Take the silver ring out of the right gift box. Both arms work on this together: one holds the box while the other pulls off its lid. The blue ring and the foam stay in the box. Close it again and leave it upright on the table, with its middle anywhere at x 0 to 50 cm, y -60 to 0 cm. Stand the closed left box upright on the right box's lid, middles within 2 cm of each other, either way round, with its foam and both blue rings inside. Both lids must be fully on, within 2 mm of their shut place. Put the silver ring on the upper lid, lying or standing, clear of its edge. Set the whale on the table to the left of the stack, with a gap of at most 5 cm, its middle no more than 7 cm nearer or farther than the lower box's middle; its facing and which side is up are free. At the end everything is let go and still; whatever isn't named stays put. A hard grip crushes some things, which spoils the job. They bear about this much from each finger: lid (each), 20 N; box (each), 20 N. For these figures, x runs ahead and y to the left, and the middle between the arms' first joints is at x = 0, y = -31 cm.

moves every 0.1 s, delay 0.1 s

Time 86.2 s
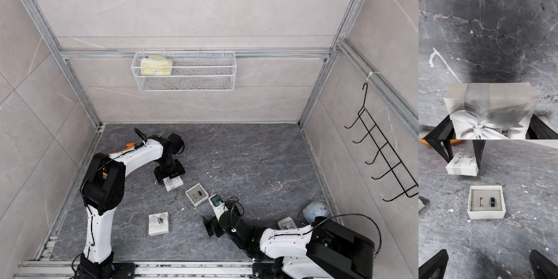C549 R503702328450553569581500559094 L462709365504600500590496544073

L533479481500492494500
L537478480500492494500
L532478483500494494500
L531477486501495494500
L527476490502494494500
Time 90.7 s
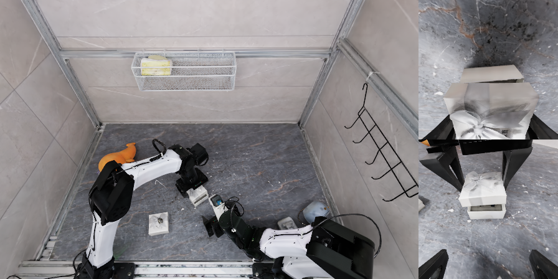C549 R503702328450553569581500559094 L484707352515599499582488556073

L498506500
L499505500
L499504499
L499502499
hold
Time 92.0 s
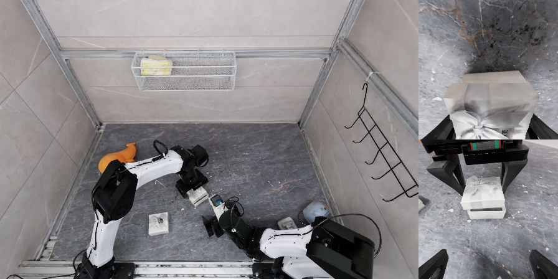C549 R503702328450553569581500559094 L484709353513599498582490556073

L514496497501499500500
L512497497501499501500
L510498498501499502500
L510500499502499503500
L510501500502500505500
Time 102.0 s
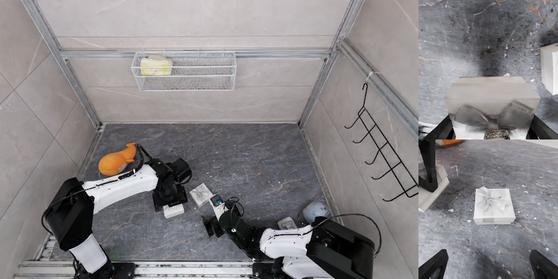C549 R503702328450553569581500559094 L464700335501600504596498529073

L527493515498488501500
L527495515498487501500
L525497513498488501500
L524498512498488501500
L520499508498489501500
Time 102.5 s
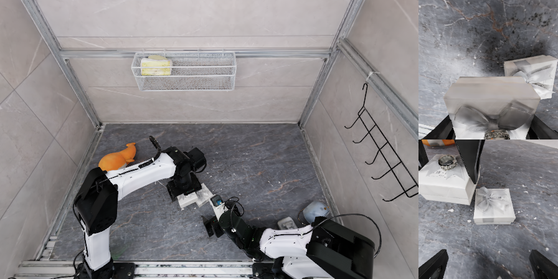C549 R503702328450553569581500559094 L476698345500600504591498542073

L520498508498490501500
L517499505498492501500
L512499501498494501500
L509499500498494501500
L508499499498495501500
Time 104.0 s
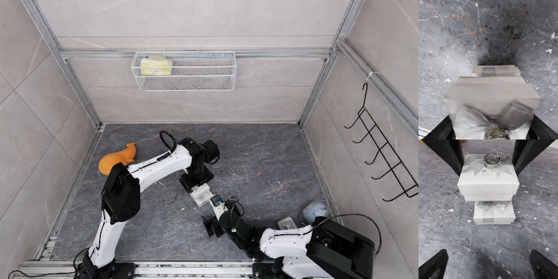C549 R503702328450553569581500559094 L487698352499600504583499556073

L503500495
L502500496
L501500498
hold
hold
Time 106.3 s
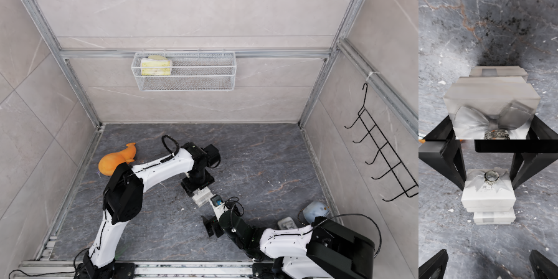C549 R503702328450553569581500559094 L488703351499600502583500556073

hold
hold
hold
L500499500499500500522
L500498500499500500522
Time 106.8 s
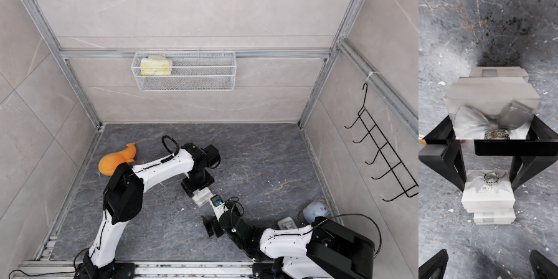C549 R503702328450553569581500559094 L488704351499600502583500556077

L500498500499500500512
hold
L500487500
L500475501
L492463505500504501500
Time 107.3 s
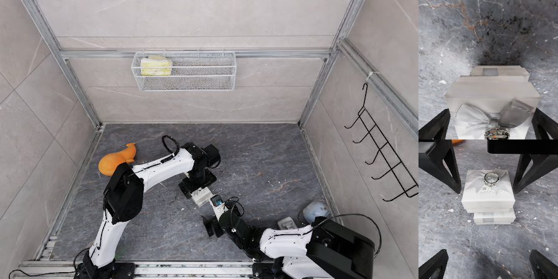C549 R503702328450553569581500559094 L488701351499600502583500556094

L482457508500509502500
L468470511499513504500
L457483517499514505500
L451492520499515505500
L464492514501513504500
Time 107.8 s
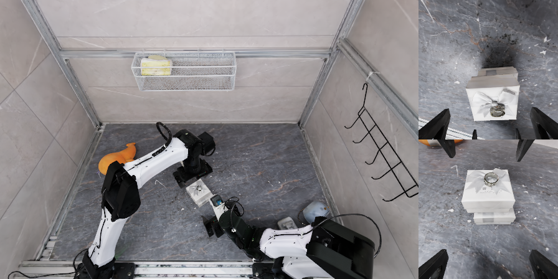C549 R503702328450553569581500559094 L481693357498600501588501548094

L466490513502514503500
L465488516503515502500
L459487519504517502500
L466487516504513502500
L465487518504513502500
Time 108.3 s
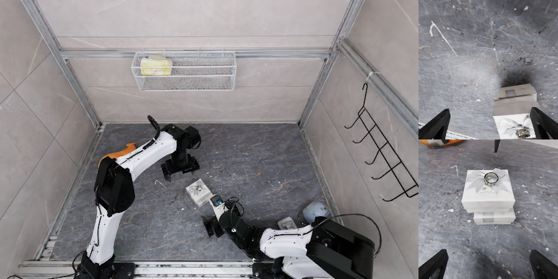C549 R503702328450553569581500559094 L468694364495600499593505536094

L466487520505515502500
L461488522504517502500
L468488517504513502500
L466488519505513502500
L466488519505515502500
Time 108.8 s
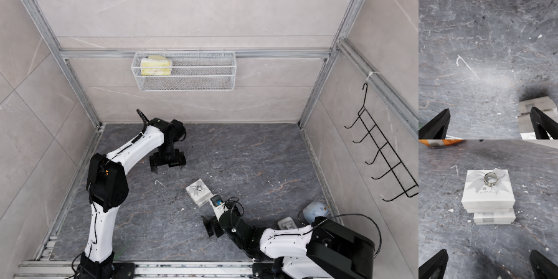C549 R503702328450553569581500559094 L455693372493600500597506523094

L462488522505517503500
L470488519505513502500
L467488522505513502500
L467488524505515502500
L463488528505516502500
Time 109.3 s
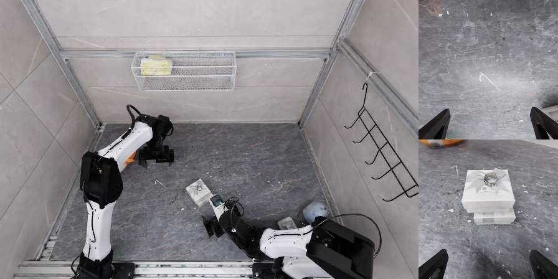C549 R503702328450553569581500559094 L443693378492600501599508509094

L470492522504513503500
L469497521503513504500
L467501521502515504500
L463501525502516504500
L470499522502513503500
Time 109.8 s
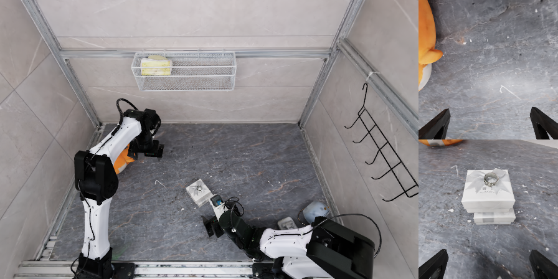C549 R503702328450553569581500559094 L430691386491600505599509493094

L468499523503513504500
L467501523503515504500
L462502525502516504500
L471502521502513503500
L469502522503512503500
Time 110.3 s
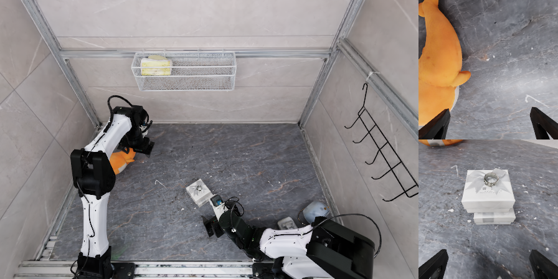C549 R503702328450553569581500559094 L417693394490599507597511480094

L472501520503513503500
L473500522503513503500
L476500521503512503500
L480500516503509503500
L484502511502507503500
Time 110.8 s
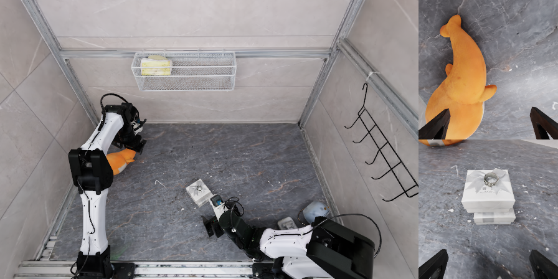C549 R503702328450553569581500559094 L408694400489599509594513469094

L487502510502506502500
L488503512502505502500
L488503513503504502500
L488503512503503502500
L489502510503503502500
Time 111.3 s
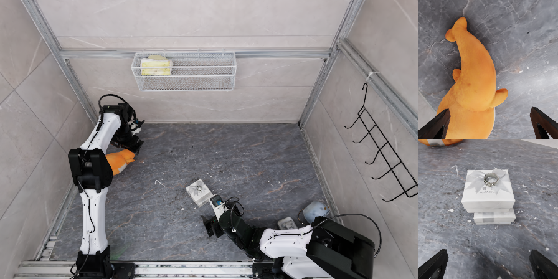C549 R503702328450553569581500559094 L405696402489599508592514464094

L489502512504503502500
L490501512504502502500
L492499511504502501500
L494499509503501501500
L495497509504501501500
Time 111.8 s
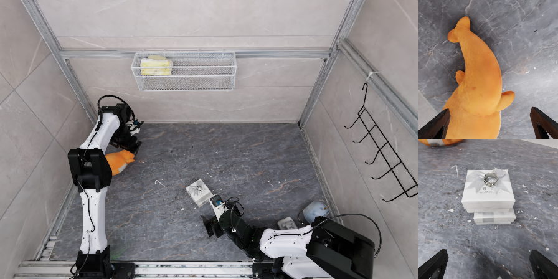C549 R503702328450553569581500559094 L403698403488599508591514462094

L496497508504501501500
L496497508503501501500
L496498506503500501500
L497498505
L498500502
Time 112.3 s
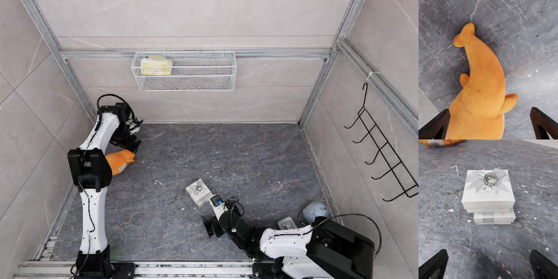C549 R503702328450553569581500559094 L402697404488599511591516461094

hold
hold
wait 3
L497509506
L494518513
L491531517499499500500
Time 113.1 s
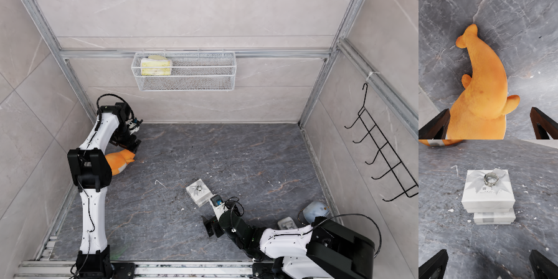C549 R503702328450553569581500559094 L402698405487599512591516462094

L490539516
L492537511
L495531510
L498520507502500500494
L500512505502500500494
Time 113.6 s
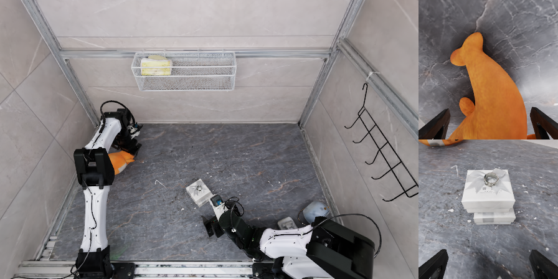C549 R503702328450553569581500559094 L398711410487599510591516463093

L500507504501500500488
L500504502501500500488
L500503501500500500488
L500503501500500500488
L500502501500500500494
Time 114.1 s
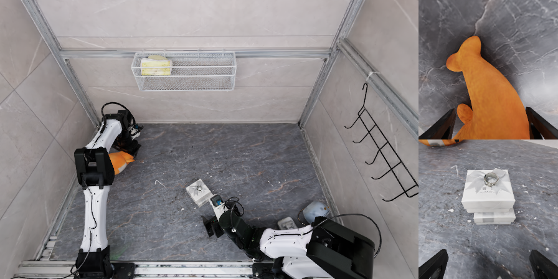C549 R503702328450553569581500559094 L398713410487599511591516463081

L500503501500500500494
L505490497500499500494
L510476493500498500504
L521476485500494500500
L530476477500489500500
L541476470501486499500
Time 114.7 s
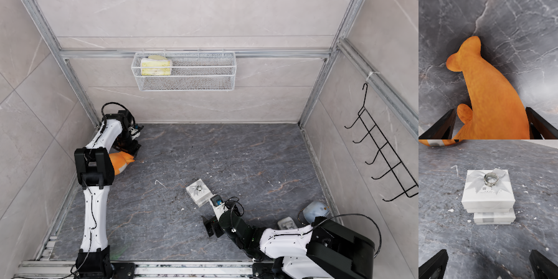C549 R503702328450553569581500559094 L399712408486599509592516465081

L534477479502489499500
L532478482504487500500
L530479483505485500500
L534480475504482500500
L528478482505486500500
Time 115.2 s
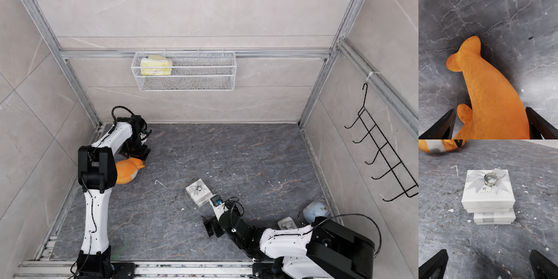C549 R503702328450553569581500559094 L413712397485599504597516479081

L531479483505486500500
L531480482506484500500
L534481476505482500500
L528480481505486500500
L529479482505486500500
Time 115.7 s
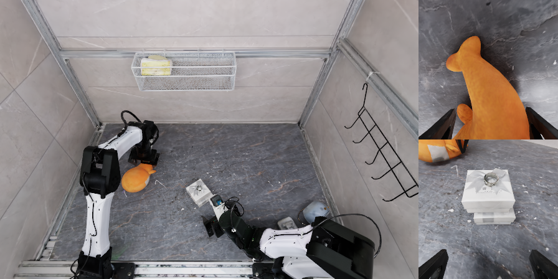C549 R503702328450553569581500559094 L426712388484599502598516493081

L530480481505484500500
L534482475504482500500
L528482479503486500500
L526482479503486500500
L522482480503486500500
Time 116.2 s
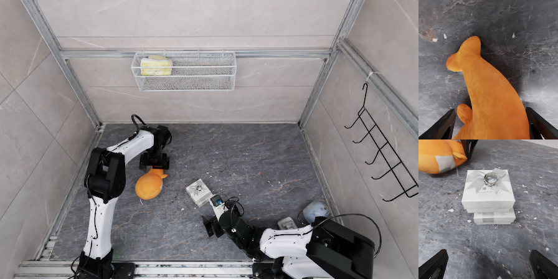C549 R503702328450553569581500559094 L437712382483598502598517506081

L522482478502486500500
L522482479502488500500
L517482482501490499500
L513482482501491499500
L510482484500492499500
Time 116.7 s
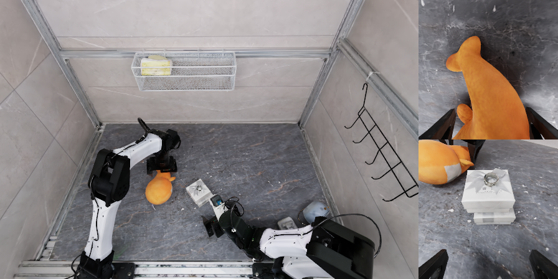C549 R503702328450553569581500559094 L445712377482598502597517519081

L509482484500493499500
L510482485500495499500
L510482485500495499500
L510482485500495499500
L509482484499495500500
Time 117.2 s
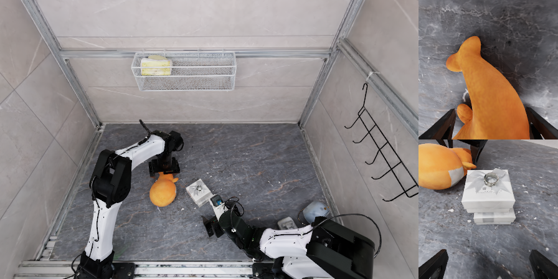C549 R503702328450553569581500559094 L448712375482598501595517524081

L506482485499496500500
L504482487
L502482490
L501482490
L501482490
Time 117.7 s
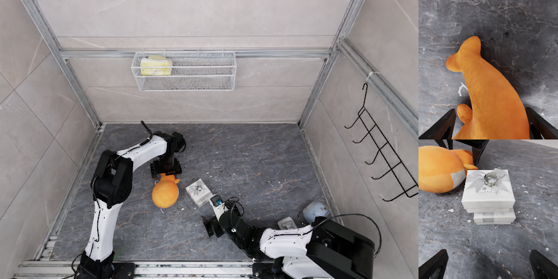C549 R503702328450553569581500559094 L449712373481598501595518527081

L502482491
L502484492
L501489494
L501495497
hold
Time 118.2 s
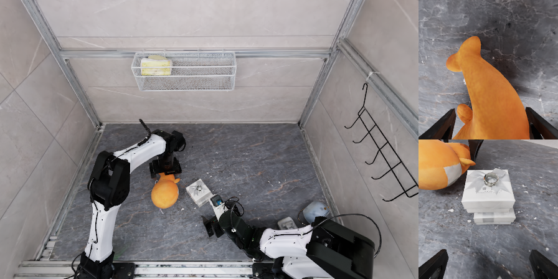C549 R503702328450553569581500559094 L450707371482598500594518528081

hold
L501501502
L501501503
L501501502
L501500502
L501501502
L501501502
L501501502
L501500502
L500501502
hold
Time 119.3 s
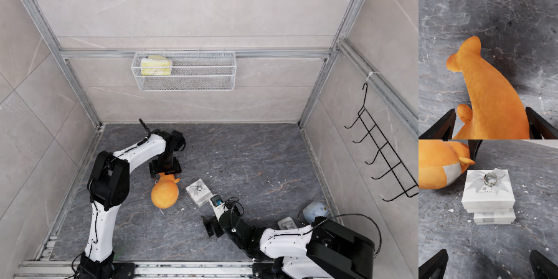C549 R503702328450553569581500559094 L450707371482598500594517528081

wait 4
L503506500
L505509499
L507512499
L507513498
L506515497
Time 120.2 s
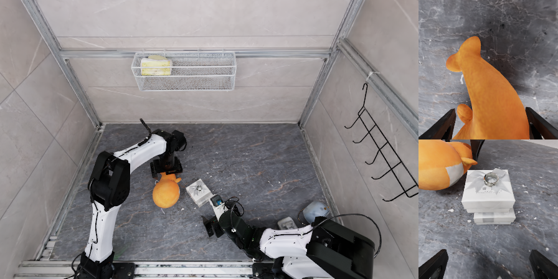C549 R503702328450553569581500559094 L452707372483598502595516527080

L505516497
L505516497
L504515497
L502513496497499501500
L501511496497499501500
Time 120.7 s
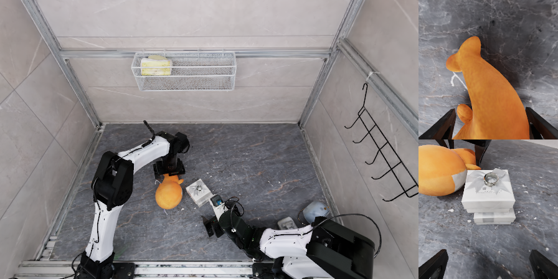C549 R503702328450553569581500559094 L454710372483598502595516527080

L500509496497499501500
L500508497
L500507497
L500507497
L500506497
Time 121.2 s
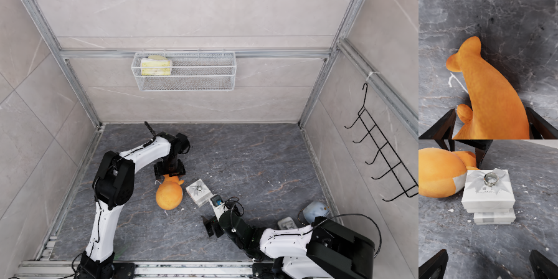C549 R503702328450553569581500559094 L454711372482598501595517527080

L500503498
hold
hold
L500500499500500500515
L500499499500500500515
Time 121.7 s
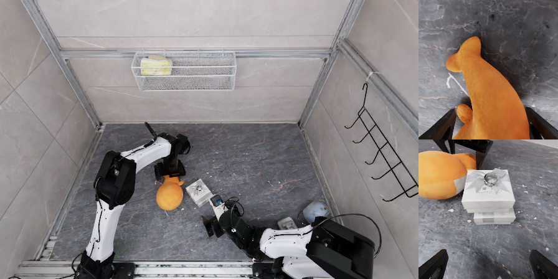C549 R503702328450553569581500559094 L454712371482598500595517528082

L499499499500500500510
hold
L500492499
L501484500
L504470500
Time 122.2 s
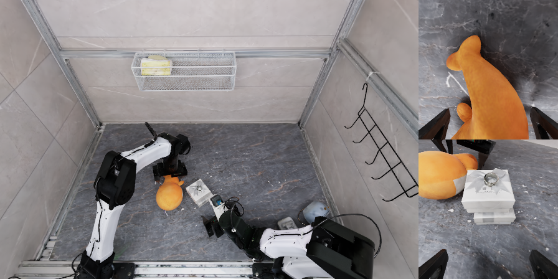C549 R503702328450553569581500559094 L454712371482598500595517528094

L505460501
L504454498
L501452495
L498456492496500502500
L496462490495500503500
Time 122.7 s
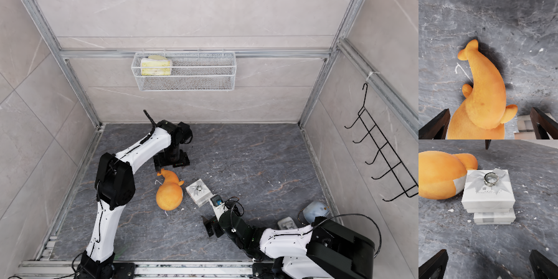C549 R503702328450553569581500559094 L458693374485599505595513528094

L494479489494500504500
L493492488494500504500
L492501487494500504500
L493502490495500503500
L494502492496500503500
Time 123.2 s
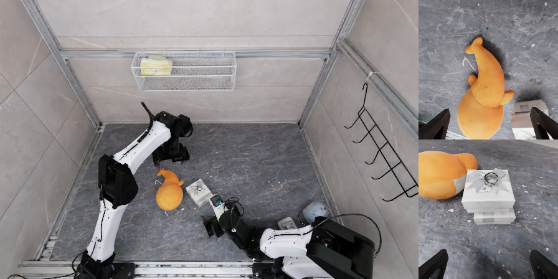C549 R503702328450553569581500559094 L458687373484599503595515528094

L495502493497500502500
L495502494497500502500
L496502494497500502500
L497500495
L497500496
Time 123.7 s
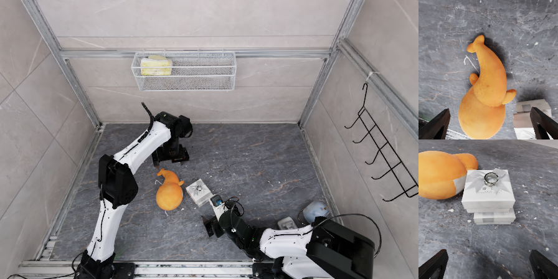C549 R503702328450553569581500559094 L458687373483599502595516528094

L496500496
L497500496
L497500496
L497500496
L497500496
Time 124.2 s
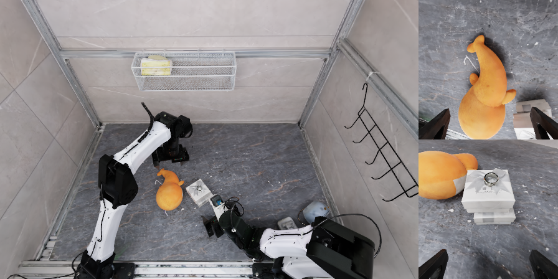C549 R503702328450553569581500559094 L458687373483599502595516528094

L497500496
L497500496
L497500496
L497500496
L497499496
